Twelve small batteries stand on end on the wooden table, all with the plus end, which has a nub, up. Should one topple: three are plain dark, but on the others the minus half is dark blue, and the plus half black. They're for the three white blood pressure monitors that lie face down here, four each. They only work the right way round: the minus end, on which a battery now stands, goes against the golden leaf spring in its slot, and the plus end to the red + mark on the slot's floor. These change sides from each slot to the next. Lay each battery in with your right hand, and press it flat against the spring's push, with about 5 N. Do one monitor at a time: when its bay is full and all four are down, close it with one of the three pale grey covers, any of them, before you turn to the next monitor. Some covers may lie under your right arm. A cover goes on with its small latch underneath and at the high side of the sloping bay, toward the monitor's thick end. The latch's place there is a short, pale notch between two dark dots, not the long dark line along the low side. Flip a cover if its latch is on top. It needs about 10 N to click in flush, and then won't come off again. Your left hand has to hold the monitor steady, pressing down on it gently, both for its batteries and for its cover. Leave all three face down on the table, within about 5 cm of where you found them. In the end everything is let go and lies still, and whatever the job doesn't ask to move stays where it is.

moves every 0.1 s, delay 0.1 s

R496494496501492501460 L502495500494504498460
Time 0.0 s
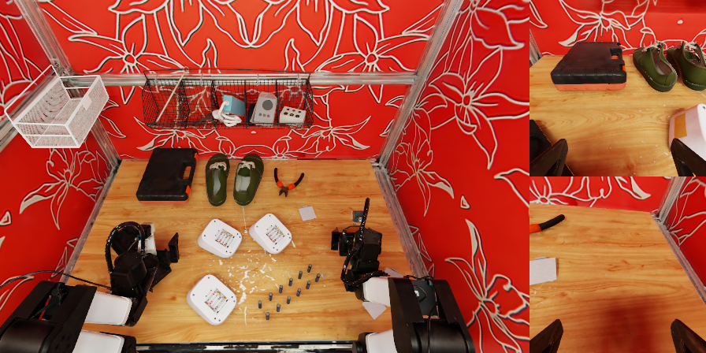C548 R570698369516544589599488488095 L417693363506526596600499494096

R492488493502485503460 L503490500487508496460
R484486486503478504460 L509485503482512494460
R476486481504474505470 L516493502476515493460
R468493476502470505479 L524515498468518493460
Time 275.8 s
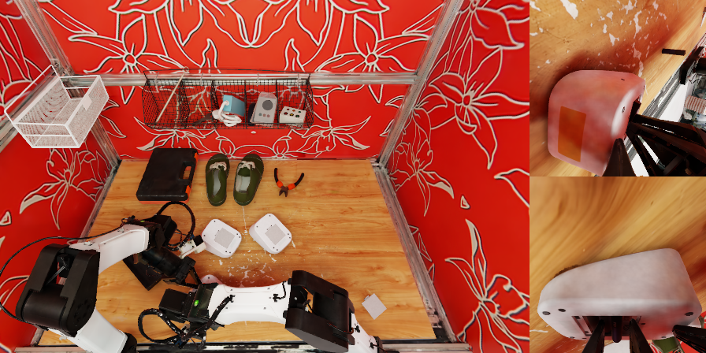C548 R459709317491589544425465556020 L451703326565570472565429474000

R515485508496497507500 L494510498500501505500
R514484510496497507500 L494510498500501505500
R506483508497496507500 L494510498500501505500
R500485503498496506500 L494510498500501505500
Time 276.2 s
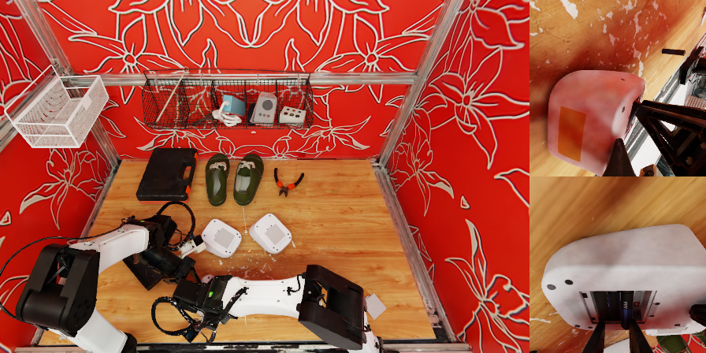C548 R465708320489591541426465558020 L451703326566570472565429474000

R494489500499496505487 L494510498500501505500
R492492499500497504487 L494510498500501505500
R493493500500498504493 L494510498500502505500
R494495500500499503500 L494510498500502505500
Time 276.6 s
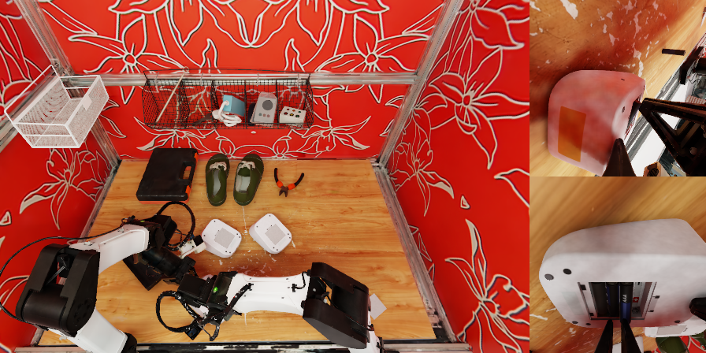C548 R465708321486591539425464556006 L451703326566570472565429474000

R494498501 L494510498500501505500
R495498501 L494510498500501505500
R495498501 L494510498500501505500
R496498500 L494510498500501505500
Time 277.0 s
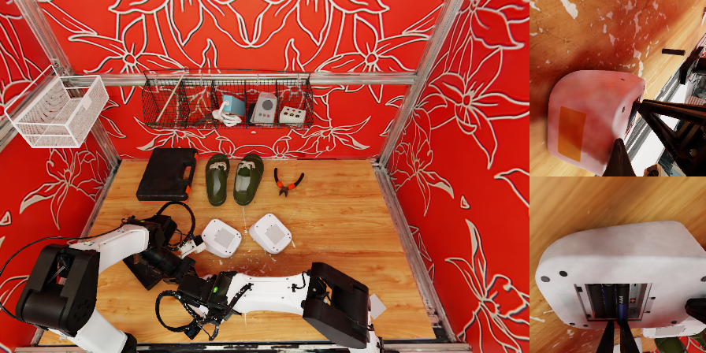C548 R465708321485591539426464556004 L451703326566570472565429474000

R497498500 L494510498500501505500
R497498500 L494510498500501505500
R497498500 L494510498500501505500
R497498500 L494510498500501505500
R498498500 L494510498500501505500
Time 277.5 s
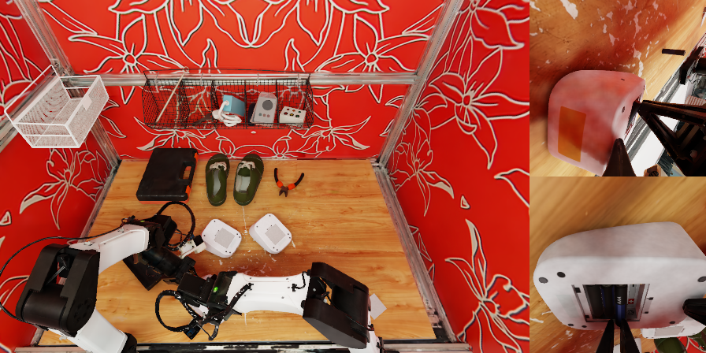C548 R464708321485591539426463556004 L451703326566570472565429474000

R498498500 L494510498500501505500
R499498500 L494510498500501505500
L494510498500501505500
L494510498500501505500
L494510498500501505500
L494510498500501505500
L494510498500501505500
L494510498500501505500
L494510498500501505500
L494510498500501505500
L494510498500501505500
R498500501500500499500 L494510498500501505500
R496502501 L494510498500501505500
R498510500499500498500 L494510498500501505500
R502519498497500496500 L494510498500501505500
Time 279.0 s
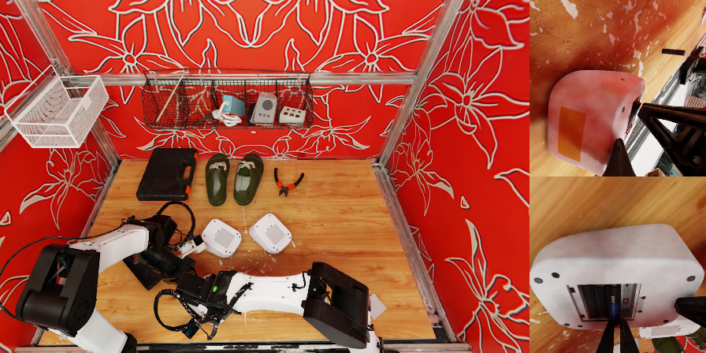C548 R463707321483590539426462556004 L451703326566570472565429474000

R504525497496500494500 L494510498500501505500
R505524496496500495500 L494510498500501505500
R506527496495500494500 L494510498500501505500
R506529495495500494500 L494510498500501505500
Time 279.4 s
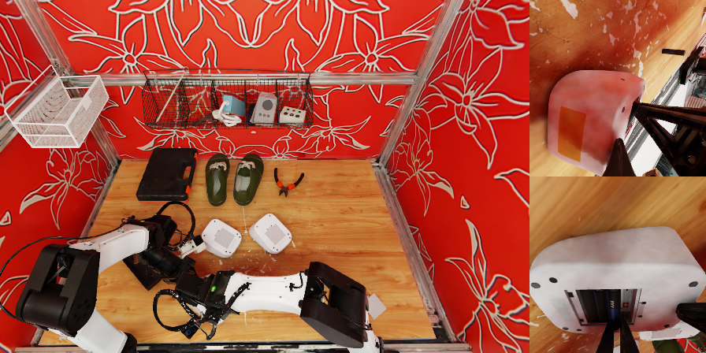C548 R463708321484591539426463556004 L451703326566570472565429474000

R507532494494500494500 L494510498500501505500
R508535494494500493500 L494510498500501505500
R508537493493500493500 L494510498500501505500
R508538493493500493500 L494510498500501505500
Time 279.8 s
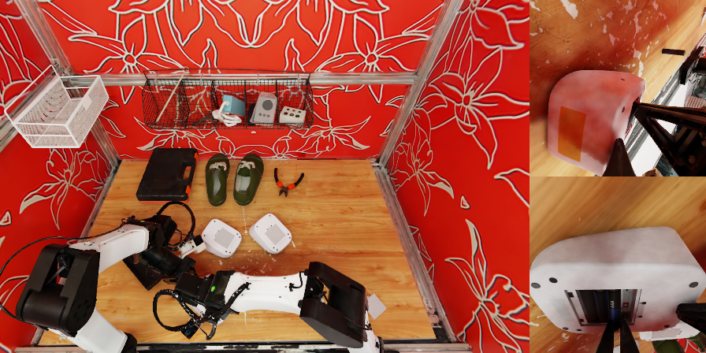C548 R463708321484591539426463556004 L451703326566570472565429474000

R509538493493500493500 L494510498500501505500
R508538493493500493500 L494510498500501505500
R508538493493500493500 L494510498500501505500
R508538493493499493500 L494510498500501505500
R508538493493499493500 L494510498500501505500
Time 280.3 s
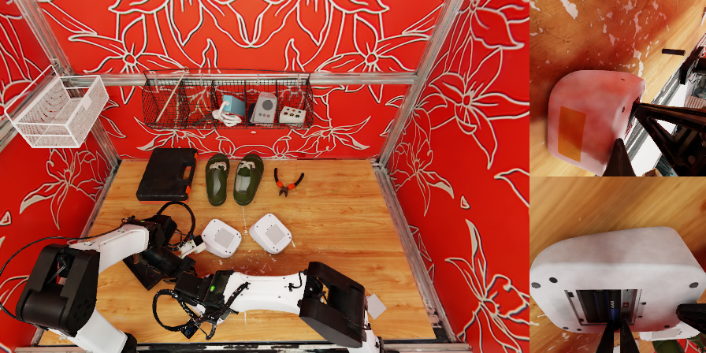C548 R463708321485591539425464556004 L451703326566570472565429474000

R508538493493500494500 L494510498500501505500
R508538493493500494500 L494510498500501505500
R508538493493500494500 L494510498500501505500
R508541492493500494500 L494510498500501505500
R507544491492499494500 L494510498500501505500
R507545491492499494500 L494510498500501505500
R507545491492499494500 L494510498500501505500
R507545491492500494500 L494510498500501505500
R507545491492500494500 L494510498500501505500
R507545491492499494500 L494510498500501505500
R507545491492499494500 L494510498500501505500
R507545491492499494500 L494510498500502505500
R507545491492500494500 L494510498500501505500
R507545491492500494500 L494510498500501505500
R512549488490499492500 L494510498500501505500
R516553486489499490500 L494510498500501505500
R519555484488499489500 L494510498500501505500
R521558483487499488500 L494510498500501505500
R523559482487499487500 L494510498500501505500
R525561481486499486500 L494510498500501505500
R527563480485499485500 L494510498500501505500
R527563480485499485500 L494510498500501505500
R529564478485499484500 L494510498500501505500
R529564478485499484500 L494510498500501505500
R529564479485499484500 L494510498500501505500
R529564479485499484500 L494510498500501505500
R529564478485499485500 L494510498500501505500
R529564478485499484500 L494510498500501505500
R529564479485499484500 L494510498500501505500
R529564479485499484500 L494510498500501505500
R529564479485499484500 L494510498500501505500
R529564479485499484500 L494510498500501505500
R529564479485499484500 L494510498500501505500
R529564479485499484500 L494510498500501505500
R529564479485499484500 L494510498500501505500
R529564478485499484500 L494510498500501505500
R500500500500500500500 L494510498500501505500
L494510498500501505500
R501502499 L494510498500501505500
R501503499 L494510498500501505500
R501503499 L494510498500501505500
R497506493497498500500 L494510498500501505500
R494509489495497502500 L494510498500501505500
R491511485494496502500 L494510498500501505500
R490512485493496503500 L494510498500501505500
R491512485493496502500 L494510498500501505500
R493512485494497501500 L494510498500501505500
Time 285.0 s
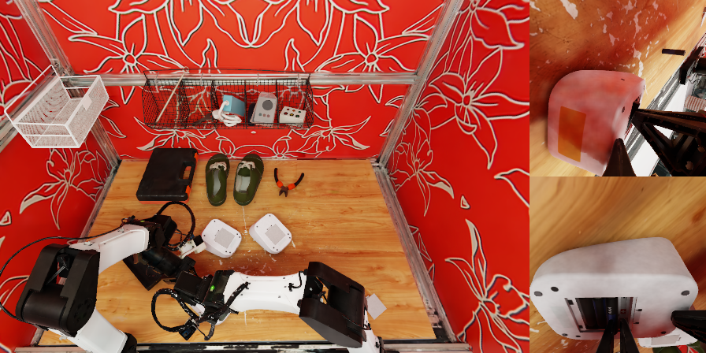C548 R460708320481592535426463556004 L451703326566570472565429474000

R494513485495497500500 L494510498500501505500
R494513485495496500500 L494510498500501505500
R494513484495496500500 L494510498500501505500
R494512485495496500500 L494510498500501505500
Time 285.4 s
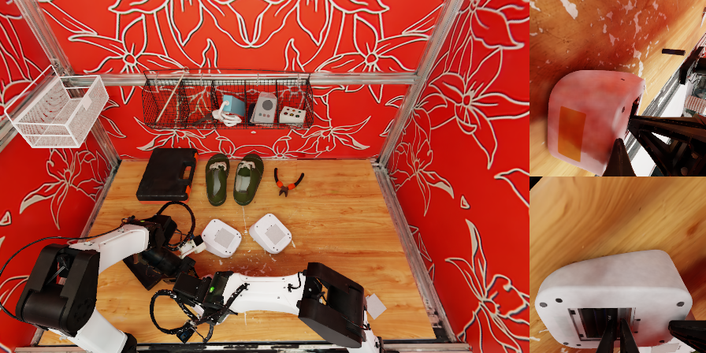C548 R459708318478592532426464556004 L451703326566570472565429474000

R496512487496497500500 L494510498500501505500
R497512489497498499500 L494510498500501505500
R499511491498498498500 L494510498500501505500
R501511492498498498500 L494510498500501505500
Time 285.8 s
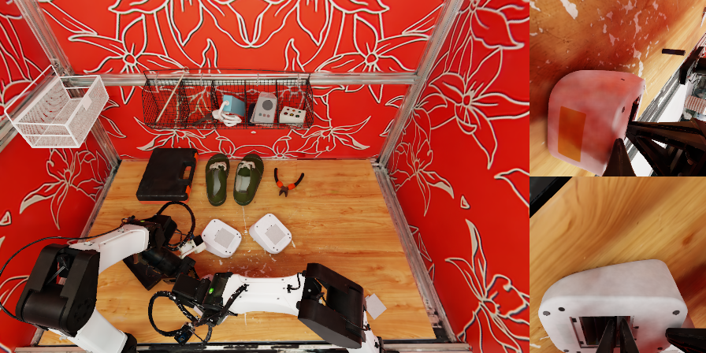C548 R457709316476593529425463556004 L451703326566570472565429474000

R501511493498498498500 L494510498500501505500
R501511493498499498500 L494510498500501505500
R501511493498499498500 L494510498500501505500
R501511493498499498500 L494510498500501505500
R501510493498499498500 L494510498500501505500
R501510493498499498500 L494510498500501505500
R501510493498499498500 L494510498500501505500
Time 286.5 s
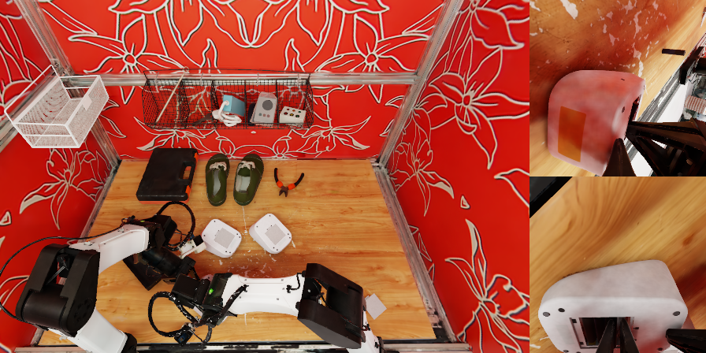C548 R457709316476593530425463555004 L451703326566570472565429474000

R501507496 L494510498500501505500
R502503499499500500500 L494510498500501505500
R502500498 L494510498500501505500
R503497498 L494510498500501505500
R504495497499500501500 L494510498500501505500
R505492496499499502500 L494510498500501505500
R505492496 L494510498500501505500
R505493497 L494510498500501505500
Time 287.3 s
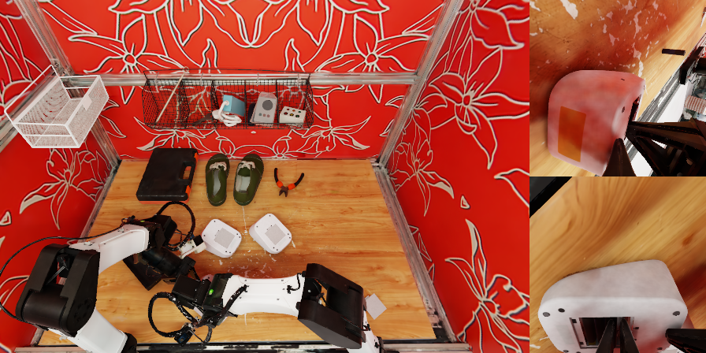C548 R457709316476592530425463555004 L451703326566570472565429474000

R504493497 L494510498500502505500
R505493497 L494510498500501505500
R505493497 L494510498500501505500
R504493497 L494510498500501505500
R504492498 L494510498500501505500
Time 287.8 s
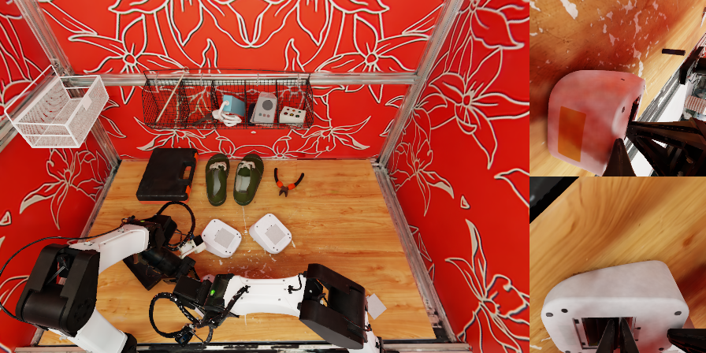C548 R458709315475592529425463555004 L451703326566570472565429474000

R502492500 L494510498500501505500
R501492502 L494510498500501505500
R500495502 L494510498500501505500
R500499502 L494510498500501505500
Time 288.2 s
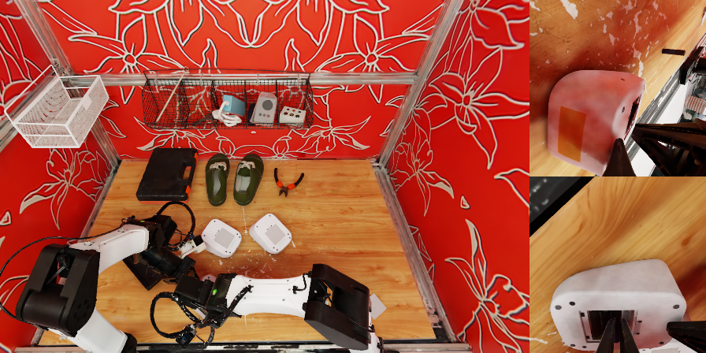C548 R458707315474593528425463555004 L451703326566570472565429474000

R500500502 L494510498500501505500
R500500502 L494510498500501505500
R500500502 L494510498500501505500
L494510498500501505500
L494510498500501505500
L494510498500501505500
R505499507 L494510498500501505500
R509498512500501500500 L494510498500501505500
R512498515 L494510498500501505500
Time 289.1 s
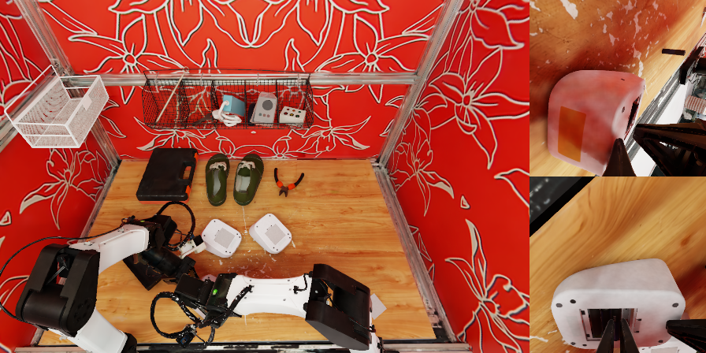C548 R459707315475593528425463555004 L451703326566570472565429474000

R512497515499501500500 L494510498500501505500
R509496514 L494510498500501505500
R507497510 L494510498500501505500
R507498507 L494510498500501505500
